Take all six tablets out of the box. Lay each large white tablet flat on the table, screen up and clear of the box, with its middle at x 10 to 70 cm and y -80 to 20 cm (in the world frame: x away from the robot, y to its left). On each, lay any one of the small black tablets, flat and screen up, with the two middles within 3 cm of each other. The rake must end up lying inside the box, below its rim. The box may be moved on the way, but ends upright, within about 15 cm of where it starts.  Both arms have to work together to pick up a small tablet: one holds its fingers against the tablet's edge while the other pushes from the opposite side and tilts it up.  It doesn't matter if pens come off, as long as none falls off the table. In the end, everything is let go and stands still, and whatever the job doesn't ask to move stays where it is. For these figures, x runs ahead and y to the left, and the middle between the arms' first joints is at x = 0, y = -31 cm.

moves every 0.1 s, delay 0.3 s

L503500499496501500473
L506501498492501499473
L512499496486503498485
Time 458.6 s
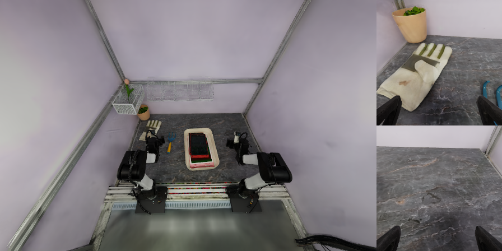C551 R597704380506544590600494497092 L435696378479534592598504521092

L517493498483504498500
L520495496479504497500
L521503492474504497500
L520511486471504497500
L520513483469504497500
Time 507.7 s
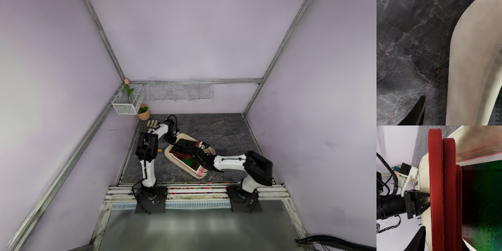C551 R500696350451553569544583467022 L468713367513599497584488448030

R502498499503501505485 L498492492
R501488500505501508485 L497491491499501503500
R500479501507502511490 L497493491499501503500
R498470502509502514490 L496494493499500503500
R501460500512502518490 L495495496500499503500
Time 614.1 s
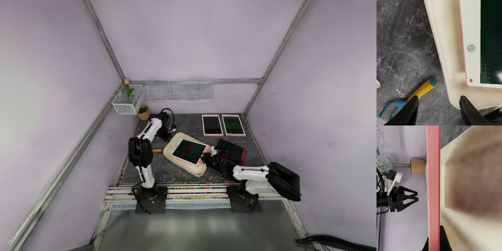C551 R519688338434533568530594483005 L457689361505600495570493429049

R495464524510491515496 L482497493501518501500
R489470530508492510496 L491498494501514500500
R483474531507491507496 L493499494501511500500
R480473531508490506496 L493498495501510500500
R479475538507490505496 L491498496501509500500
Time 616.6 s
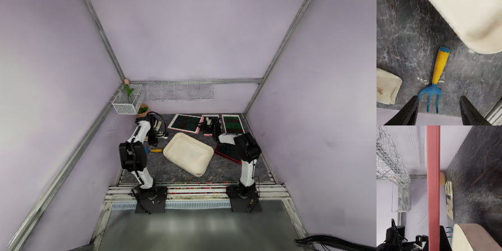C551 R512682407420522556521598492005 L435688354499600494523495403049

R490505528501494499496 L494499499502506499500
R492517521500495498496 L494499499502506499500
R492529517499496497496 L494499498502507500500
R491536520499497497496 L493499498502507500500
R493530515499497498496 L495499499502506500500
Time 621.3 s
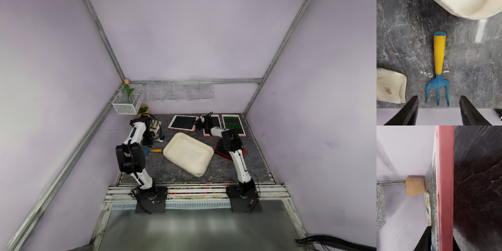C551 R505714422422543545538590479043 L428688352497600496504496400049

R524499513505503481500
R529504511502504479500
R534509511500505477500
R538511510499506476500
R539513509499506476500
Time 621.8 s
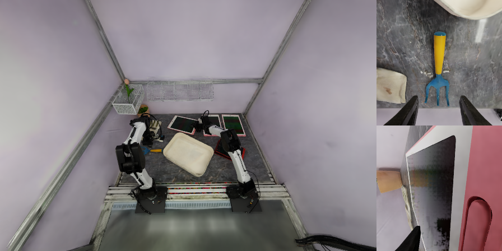C551 R505716420428557540555582482044 L428688352497600496504496400049

R539510509498507477500
R540508508498507478500
R542508508498507480500
R543507507499507482500
R543496507500507483500
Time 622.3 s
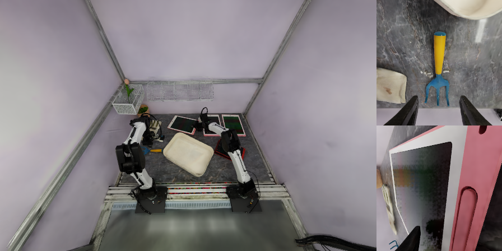C551 R511718418442574535572566480044 L428688352497600496504496400049

R544485508499507482500
R544470508499508482500
R540455510501507485500
R529455517505506491500
R531454513508505495500
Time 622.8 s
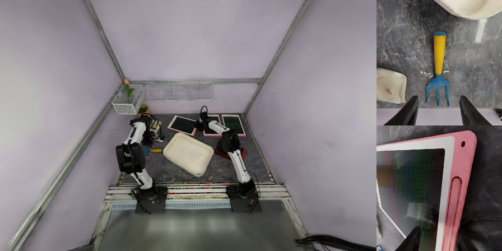C551 R519718414457586528583550475044 L428688352497600496504496400049

R537459506508505497500
R545457499507506497500
R547442502511506499500
R533432518518505502500
R520436527520504503500
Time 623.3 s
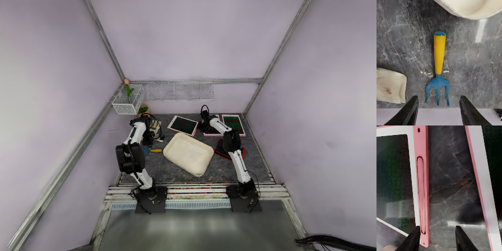C551 R528721404468593515588536468044 L428688352497600496504496400049

R521446523519504502500
R531454511515504501500
R530454512515505501500
R534447515517505501500 L499500500500500498500
R536447514518505501500 L498500499500500496500
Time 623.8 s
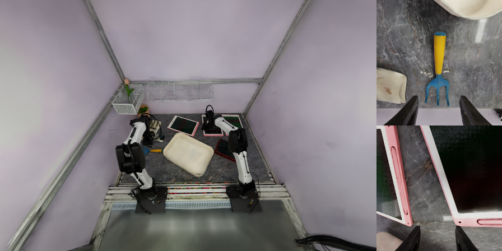C551 R536716397470595513589532467044 L428688352497600496504496400049

R541452506516505500500 L497500500501500495500
R533454513516504500500 L497500500500500496500
R534455514516504500500 L498500500500501494500
R536459509516504499500 L498501500500502492500
R542461501514504498500 L496501500500502491500
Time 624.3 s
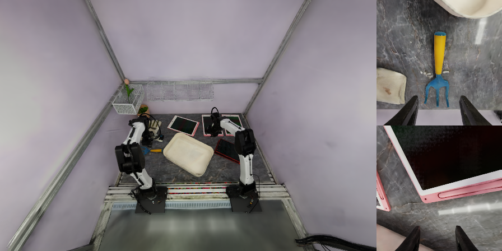C551 R548712388473596510588529463044 L427688352500600497505497400049

R535460509516504499500 L498501500500502493500
R534460511516504498500 L499503501499503492500
R536464507515504498500 L499504502499503490500
R542467501513504497500 L496505501499502488500
R536466508514504497500 L497505502499502490500
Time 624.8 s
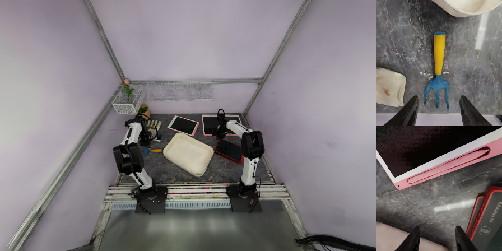C551 R559710380476597507589525461044 L426688352509600498504498400049

R537467507514503497500 L498505503499503490500
R537469504514503496500 L499505504499503489500
R543472496512503496500 L497506504499503488500
R537471504513504496500 L497506503499502490500
R537472504513503496500 L499511502499503491500
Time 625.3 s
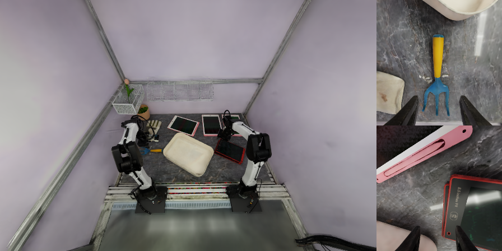C551 R569709372479598504589521460044 L424689351519598498502498400049

R538475501513502495500 L500516503499503491500
R544477494512503494500 L499523502499502490500
R538476502513503495500 L498521502499501492500
R538477503513503494500 L500525502499501493500
R539480501512502493500 L502527503500502495500
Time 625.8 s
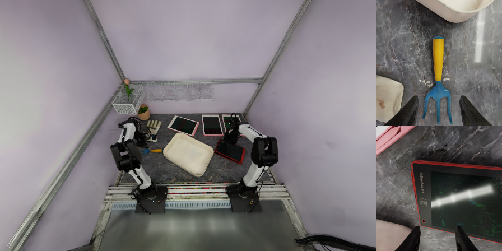C551 R582708361482598499589516457044 L422693351529596497501497400049

R545483493510502493500 L503532503500502495500
R539482500512503493500 L502527503499501496500
R539484500512502493500 L502527505500500497500
R540488498511502492500 L503529505
R543490495510502492500 L505533503
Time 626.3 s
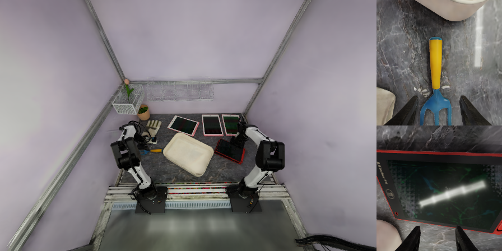C551 R592708353484599495588512455044 L423701351533594496499496400049

R540489499511502492500 L505529503
R534492504512501492500 L505525505
R529495508513501492500 L505522506
R528497511513501492500 L507521504
R528496515515502491500 L507521503
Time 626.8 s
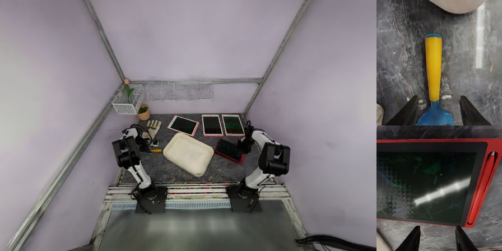C551 R601710345486599491588509454044 L423709351534594497499497400049

R527493519516502491500 L506518502
R526492520515502491500 L506516502
R526491522516502491500 L506515502
R525491521515503491500 L506515501498500497500
R525492519515503492500 L506515501498500497500
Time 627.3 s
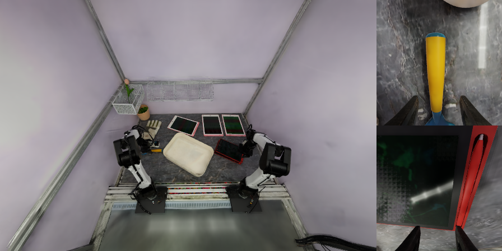C551 R604715340486598488589507455044 L424713351533594498499499400049

R525491520515503492500 L506515500498499497500
R524490521515503492500 L506512499498499498500
R522488523515503492500 L505510499497499498500
R520487523515503492500 L505509500497500498500
R520486523514503492500 L504508500497500498500
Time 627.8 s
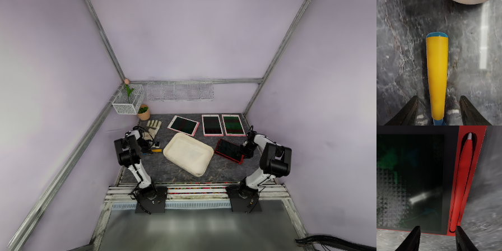C551 R606717339487598489589507455044 L425716352534594499499499400049

R520486523514503492500 L504508500498500498500
R520486523514503492500 L503506501
R518487522513502493500 L502503502
R513489518511502494500
R508494514507501496500
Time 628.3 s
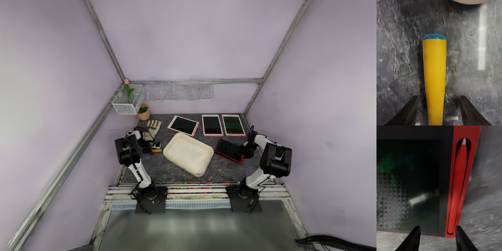C551 R608716341490599493589506454044 L426718351535594497499497400049

R504496510504500498500
R502498506
R501499503
hold
hold
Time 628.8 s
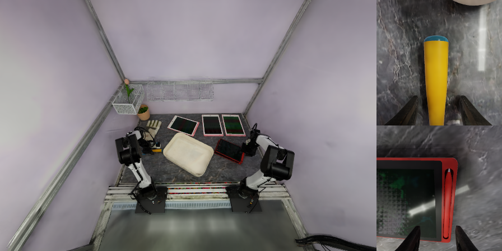C551 R611713346494600502589506454044 L426718351535594497499497400049

hold
R499501499
R499501499
hold
R499501499
R499501498
R499502498
R499502498
R499502498
R499501498
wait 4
L503499501500500500460
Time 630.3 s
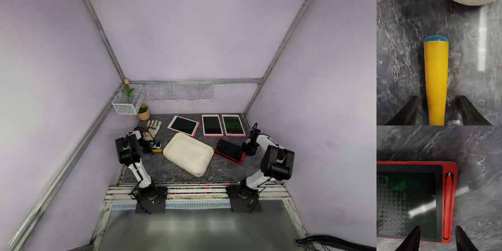C551 R611713346494600501589506454044 L426718351535594497499497400049

L507499501500500500460
L507499501500500500468
L504499501500499500483
L501499500500499500484
L500499499500499500484
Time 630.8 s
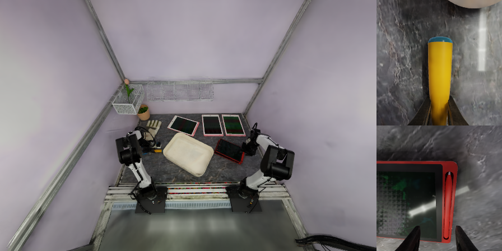C551 R611713345494600501589506454044 L428718352535593497498497400017

L500487499
L500475499
L500452499
L500431499
L514425494500502500490
L530430486499504500490
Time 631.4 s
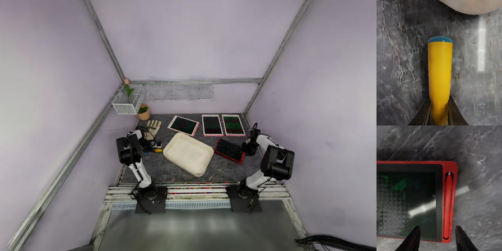C551 R611713345494600501589506454044 L427713353535594497499497400017

L545454477495507498490
L549472475494508498490
L546483478495507498490
L532488484497504499490
L532490484498504499490
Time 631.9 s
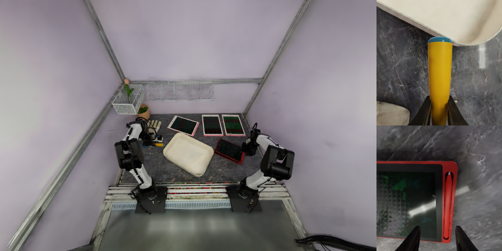C551 R611713345494600501589506454044 L438694353534594496490499400017

L534491484499504500490
L540492483499505500490
L533492486500504500490
L531493489501504499490
L533494490502504499490
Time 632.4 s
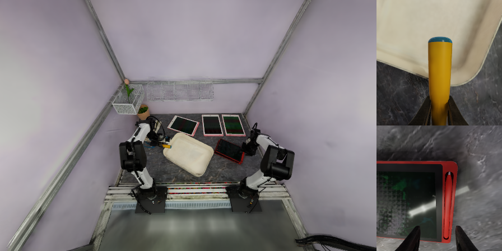C551 R611713345494600501589506454044 L453692349533594489480496402017

L539495490502506499490
L533494492502505499490
L532494493502504499490
L533494493502504499490
L539495493503505499490
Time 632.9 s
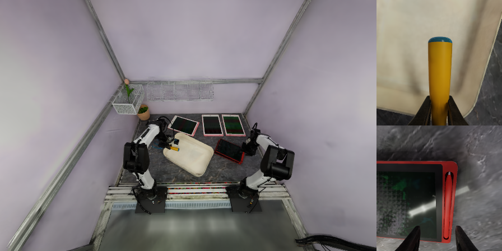C551 R611713345494600501589506454044 L468692345532594484469495405017

L532494495503504499490
L532495498503504499490
L534496500503504499490
L540498500502505499490
L533500499502505499490
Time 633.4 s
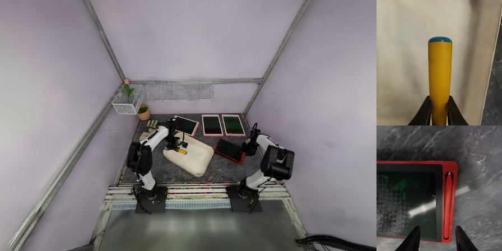C551 R611713345494600501589506454044 L481691341530594482461495408017

L532503500501504499490
L533505500502504499490
L540506500502505499490
L533504499502505499490
L521516502502502499490
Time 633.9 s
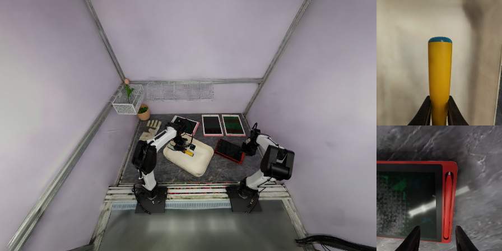C551 R611713345494600501589506454044 L495693340528594479453495412017

L511527505
L506537506502499499490
L504533504
L503529505
L503524506504500499490
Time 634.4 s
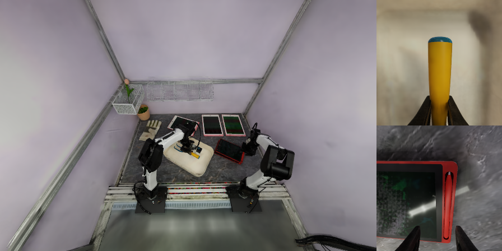C551 R611713345494600501589506454044 L504700338527593478448495415017

L502523504503500499490
L501522503
L501519503
L501516503
L500514502
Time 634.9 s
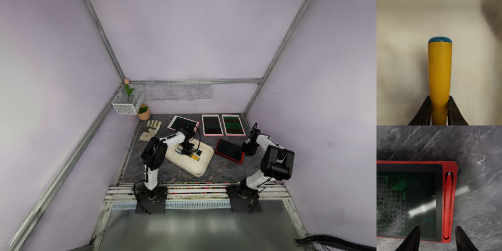C551 R611713345494600501589506454044 L505710339528593478448495415017

L499513501
L499513501
L499513501
L498511500
L498508500
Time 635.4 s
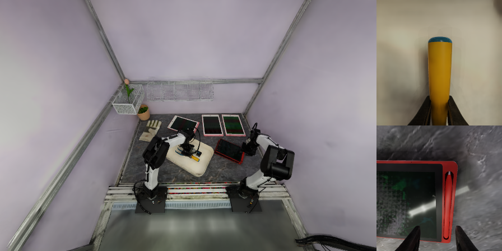C551 R611714345494600501589506454044 L505714339529593479448496415017

L498505500
L498504500
L498504500
L498504499
L497504499
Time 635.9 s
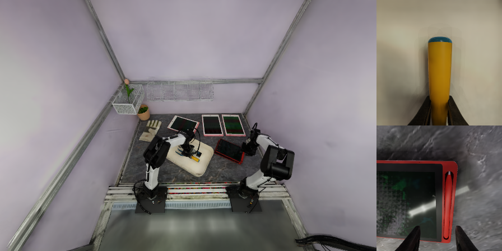C551 R611714345494600501589506454044 L505716339529593479448497415017

L498503500
L498502501
hold
hold
hold
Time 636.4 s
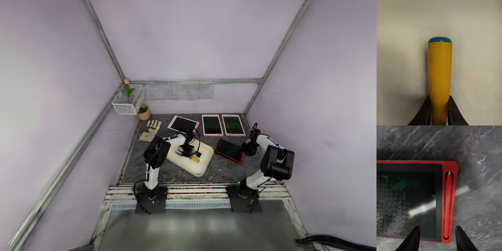C551 R611714345494600501589506454044 L505717339528594479448497415017

hold
hold
L500500500500500500519
L500500500500500500519
L500500500500500500516
hold
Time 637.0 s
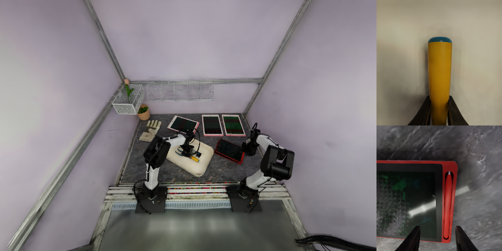C551 R611714345494600501589506454044 L505717339528594480448497415026

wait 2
L500488500
L500476500
L500453500
L501431502
L508427505502494498500
L512433504500488498500
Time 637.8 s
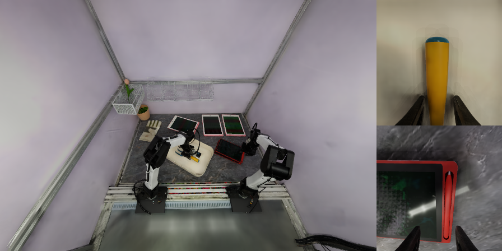C551 R611714345494600501589506454044 L504715339527594478448494415034

L517456503497481499500
L520473504495476500500
L524482508495472499500
L527486513496470499500
L529490518497469498500
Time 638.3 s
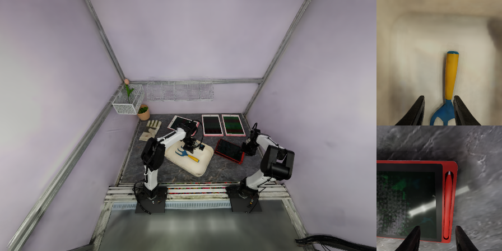C551 R611714345494600501589506454044 L512695343532593484462497407034

L531492521498469498500
L531493523499469498500
L533491525500469497500
L533491525501468497500
L533491526501468496500
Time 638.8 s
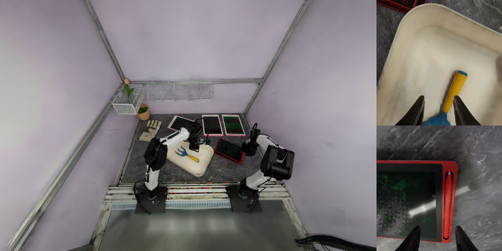C551 R611714345494600501589506454044 L522694346535593491496492400034

L533492526501468496500
L533492527501468496500
L532492527501468496500
L532491527502468496500
L532491526502468496500
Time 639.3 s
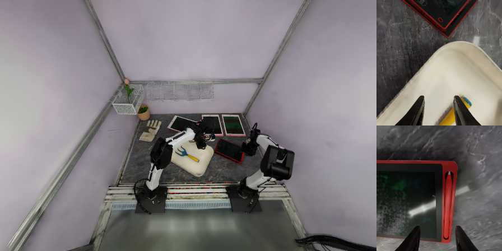C551 R611714345494600501589506454044 L533695351536593501527490404034

L532492526502468496500
L531494526501468496500
L528497524501468497500
L522510521500473498500
L516522518500479499500
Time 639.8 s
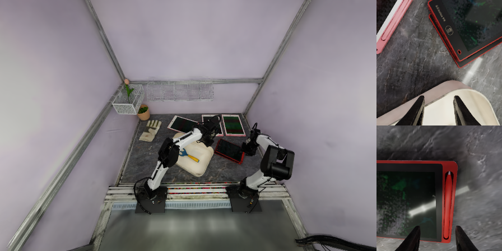C551 R611714345494600501589506454044 L547695359536592513558489419034

L511525515500485500500
L512523516502490499500
L515514517505493497500
L516506517506496495500
L516502516506497495500
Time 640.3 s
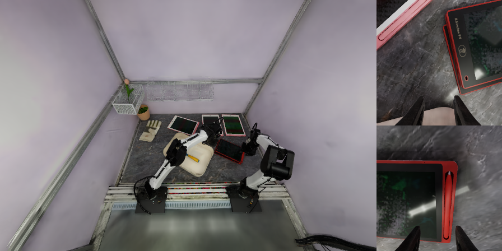C551 R611714345494600501589506454044 L552706363529594517575488435034

L515500516506498495500
L514499514506498496500
L512499513505498496500
L512499513505498496500
L512499513505498496500
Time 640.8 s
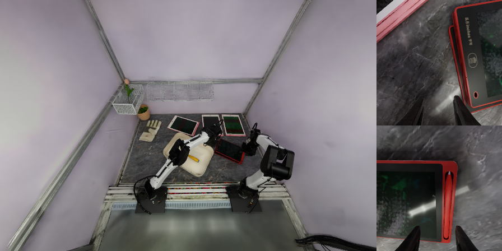C551 R611714345494600501589506454044 L555712365529594518576488436034

L512499512505498496500
L510497511505498497500
L509495510505498497500
L509492510505498497500
L509490510505498496500
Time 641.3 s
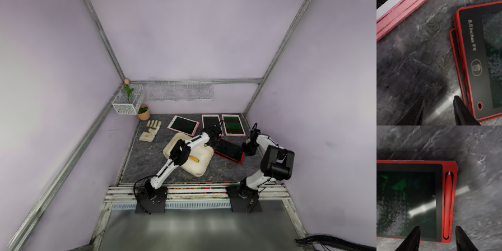C551 R611714345494600501589506454044 L556715366530594518576488436034

L509490510505498497500
L508491509504498497500
L507493508504499497500
L504496504
L501499502
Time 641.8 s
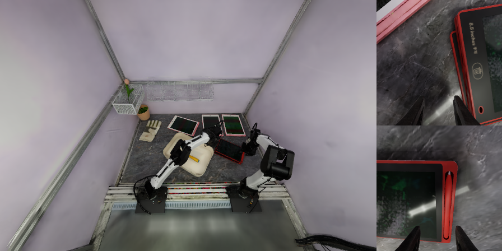C551 R611714345494600501589506454044 L558714368531593521577489437034

hold
hold
L498501499
L498501498
L498501498
